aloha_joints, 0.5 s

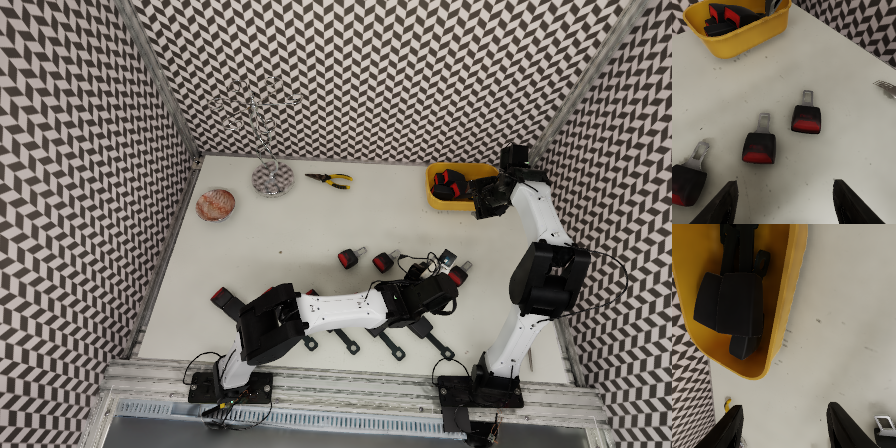R joints -8 113 100 -53 -13 71, 474 -332 141, 41 16 -90, -87 -21 -44, 60. L joints -73 115 86 -12 -27 -20, 238 -194 140, 63 -51 -59, -63 -77 -1, 64. Camera -117 49 971, 53 0 -85, 1 -100 0
[-1.270, 2.008, 1.505, -0.201, -0.467, -0.352, 0.67, -0.135, 1.976, 1.750, -0.927, -0.225, 1.231, 0.63]

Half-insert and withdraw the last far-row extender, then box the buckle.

[-1.270, 2.008, 1.505, -0.201, -0.467, -0.352, 0.67, -0.145, 1.961, 1.730, -0.926, -0.230, 1.217, 0.62]
